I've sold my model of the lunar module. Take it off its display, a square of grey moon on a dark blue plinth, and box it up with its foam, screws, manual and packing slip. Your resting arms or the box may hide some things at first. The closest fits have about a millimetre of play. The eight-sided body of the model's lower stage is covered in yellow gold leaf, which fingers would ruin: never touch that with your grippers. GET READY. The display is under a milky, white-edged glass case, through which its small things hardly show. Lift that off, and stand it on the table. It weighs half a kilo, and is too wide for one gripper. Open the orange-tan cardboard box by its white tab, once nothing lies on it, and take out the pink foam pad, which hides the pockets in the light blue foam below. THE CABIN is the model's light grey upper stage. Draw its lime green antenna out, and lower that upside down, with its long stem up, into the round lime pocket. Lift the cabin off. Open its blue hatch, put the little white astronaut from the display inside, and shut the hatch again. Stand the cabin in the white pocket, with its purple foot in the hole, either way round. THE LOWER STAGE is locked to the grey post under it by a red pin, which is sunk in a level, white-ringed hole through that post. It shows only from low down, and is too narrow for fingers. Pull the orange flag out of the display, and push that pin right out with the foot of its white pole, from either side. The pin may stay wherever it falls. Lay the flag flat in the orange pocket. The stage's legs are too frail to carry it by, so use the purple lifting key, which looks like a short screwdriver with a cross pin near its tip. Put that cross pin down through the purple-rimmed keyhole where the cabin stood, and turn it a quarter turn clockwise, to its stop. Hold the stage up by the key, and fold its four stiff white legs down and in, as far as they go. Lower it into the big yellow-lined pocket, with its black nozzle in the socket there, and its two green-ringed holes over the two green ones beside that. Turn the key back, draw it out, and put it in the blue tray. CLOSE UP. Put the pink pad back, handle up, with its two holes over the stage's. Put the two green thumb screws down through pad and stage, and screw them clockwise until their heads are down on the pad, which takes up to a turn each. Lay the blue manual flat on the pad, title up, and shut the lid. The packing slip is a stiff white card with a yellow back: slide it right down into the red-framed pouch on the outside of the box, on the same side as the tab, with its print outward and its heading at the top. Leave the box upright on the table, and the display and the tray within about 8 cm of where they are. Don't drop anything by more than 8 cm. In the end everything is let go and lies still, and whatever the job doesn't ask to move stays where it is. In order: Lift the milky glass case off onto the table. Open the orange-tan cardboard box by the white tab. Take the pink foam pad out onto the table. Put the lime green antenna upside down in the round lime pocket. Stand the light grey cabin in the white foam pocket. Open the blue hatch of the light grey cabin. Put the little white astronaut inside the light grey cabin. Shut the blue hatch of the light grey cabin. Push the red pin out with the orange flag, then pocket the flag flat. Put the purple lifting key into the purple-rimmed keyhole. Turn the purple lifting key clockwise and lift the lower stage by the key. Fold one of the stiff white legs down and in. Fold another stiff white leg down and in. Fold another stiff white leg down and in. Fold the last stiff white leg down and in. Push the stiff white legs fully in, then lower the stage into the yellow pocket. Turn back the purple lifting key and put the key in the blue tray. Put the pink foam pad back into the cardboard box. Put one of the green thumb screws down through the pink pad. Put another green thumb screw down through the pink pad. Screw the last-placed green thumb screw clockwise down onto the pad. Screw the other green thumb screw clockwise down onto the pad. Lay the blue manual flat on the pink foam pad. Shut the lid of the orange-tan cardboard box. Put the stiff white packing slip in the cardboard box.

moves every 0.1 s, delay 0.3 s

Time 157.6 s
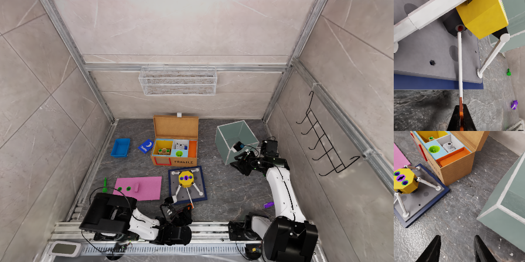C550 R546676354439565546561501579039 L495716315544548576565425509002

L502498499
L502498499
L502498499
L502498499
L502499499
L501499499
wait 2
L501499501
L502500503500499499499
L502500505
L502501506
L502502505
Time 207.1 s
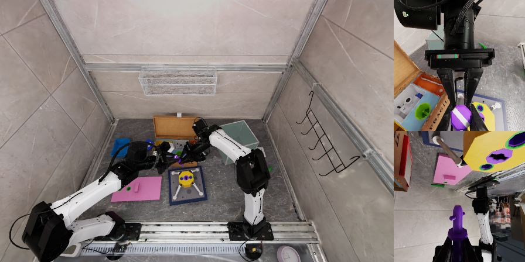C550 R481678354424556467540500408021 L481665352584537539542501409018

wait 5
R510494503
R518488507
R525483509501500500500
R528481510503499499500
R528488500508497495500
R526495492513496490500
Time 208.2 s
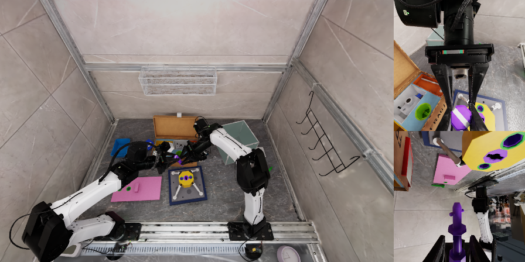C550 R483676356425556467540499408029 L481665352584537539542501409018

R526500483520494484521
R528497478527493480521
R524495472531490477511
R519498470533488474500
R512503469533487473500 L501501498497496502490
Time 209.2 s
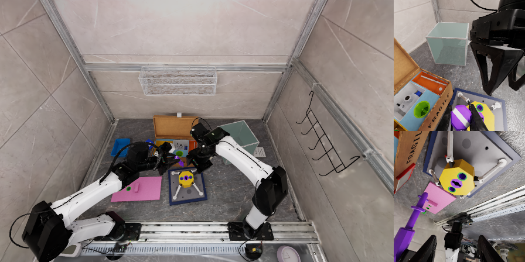C550 R495673340460591491564520426049 L483667351582541541545500411018

R506497483539489479500 L503495499492470509490
R509495495530495486500 L497498504494476507490
R511493507520501493500 L491501507496483505490
R512491516512505498500 L488500509498488503490
R511492513509505500500 L491495507500493502490
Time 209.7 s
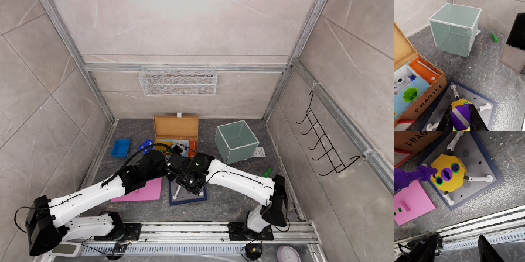C550 R491675323486597522587522457049 L490668346567554551563495422018

R509493508506503501500 L495493505500495501490
R507493506505503501500 L496492504500497500490
R506494504504502501500 L498492503
R503497503 L499495502
R502500502 L499498501
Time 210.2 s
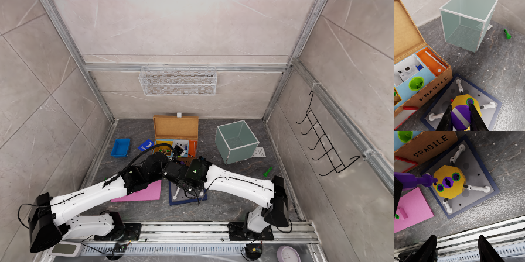C550 R493674325490594533588523459049 L488670347558559556571496430018

hold
hold
hold
hold
hold
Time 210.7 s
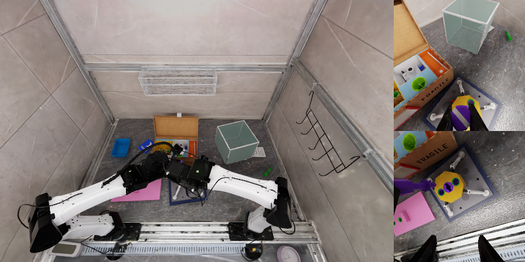C550 R494673326491593536587525458049 L487669348558559557572496431018

hold
R502500497504494500500
R506500494508488499500
R511498491514480497500
R510494490518474497500
R510493491522470496500
R510494492524469496500
R510494492526468495500 L503499498500497501490
R509493492527467496500 L506500496500494502490
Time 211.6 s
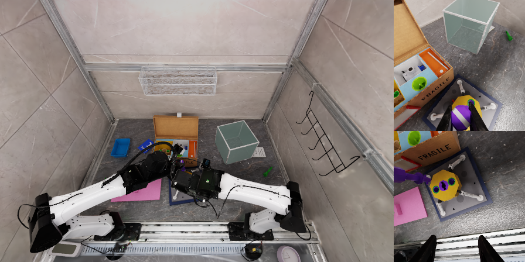C550 R500674322486589544594526477049 L487669348558559557572496431018

R508492492528468496500 L509502495500490504490
R507491492528469496500 L510507492499489505490
R505491492526473496500 L504514495498489506490
R504491493525476497500 L499518498499490505490
R502492495521480498500 L496523500499492504490
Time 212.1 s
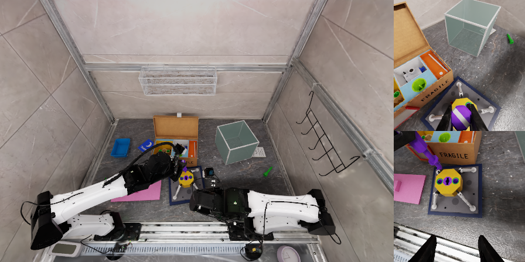C550 R508675316468575559595521524049 L490667347555558560575497434018

R501493495519483498500 L497526499500495503490
R499493496516486499500 L497524498499497503490
R499494495514487499500 L498521498499498503490
R497494498510492500500 L499513498
R495494499507495500500 L499512498
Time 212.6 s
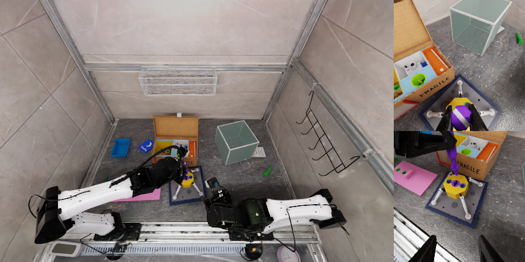C550 R512674312452560564584509554049 L491671346548560564581499441018

R494494499504497500500 L499512497
R494496499503498500500 L499513497
R494496498 L499512497
R494496498 L499508498
R495497498 L499503499
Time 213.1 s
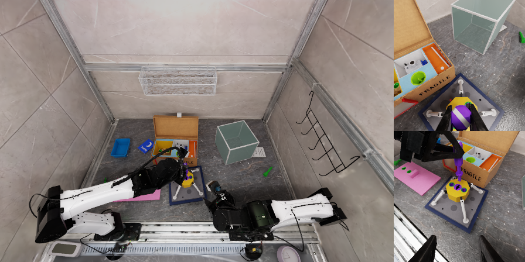C550 R513673311447554566579503561049 L491673347547560565581499442018

R496497499
R498498500
R499498500
hold
hold
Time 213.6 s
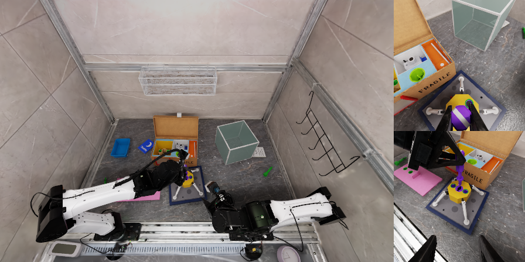C550 R512673311446553566578502562049 L490675346545561564582500442018

hold
L500502499
L500504498
L500505497500501500490
L501505497
L501501499
hold
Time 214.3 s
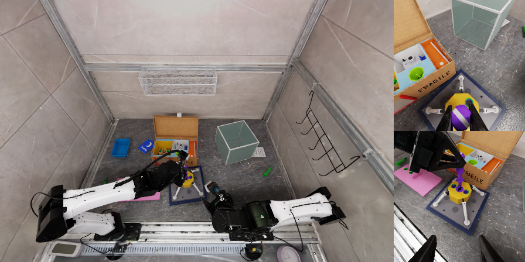C550 R512673311446553566578502562049 L490677345545562564581501442018

L501497501
L500498501
L500498501
hold
hold
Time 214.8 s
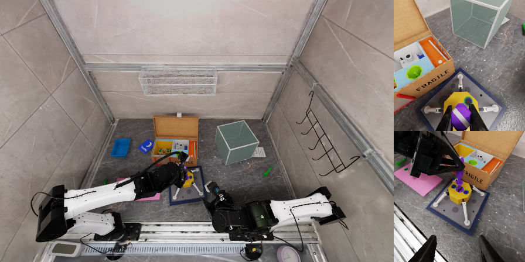C550 R512672311446553566578502562049 L490678345546562564581501441018

L500501500
L500503500
L500506500
L500508500
L500508501
L501509501
L501506501
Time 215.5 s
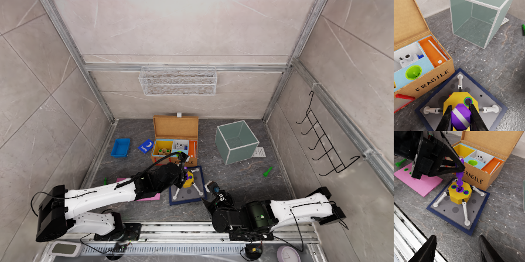C550 R512672311446553566578502562049 L490679345546562564581500441018

L501508501
L501509501
L501510501
L501511501
L501511501
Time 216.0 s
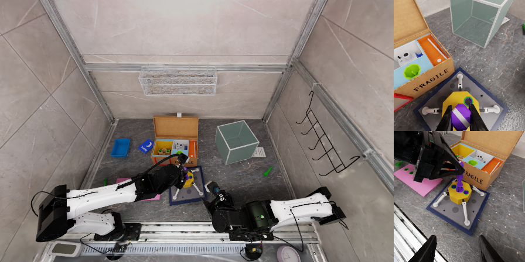C550 R512672311446553566578502562049 L490681345546561564581500441018

L501510501
L501510501
L501511501
L501510501
L501508501
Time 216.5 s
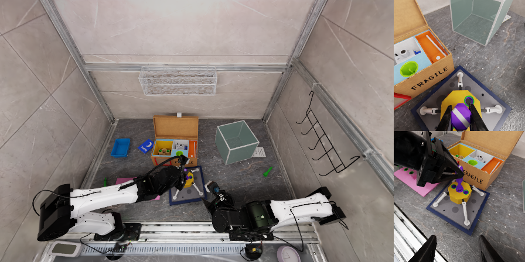C550 R512672311446553566578502562049 L490684345546561564581500441018

L501505501
L501503501
L501503501
L501503501
L501503501
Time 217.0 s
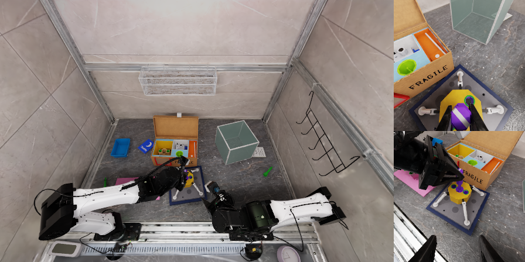C550 R512672311446553566578502562049 L490686345546561564581500442018

L501503500
L501503500
L500500500
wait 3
L501500499500510500490
L502500498500520501490
L502501498500529501490
L503501496501534501490
L504501494501536501490
L504501493502537501490
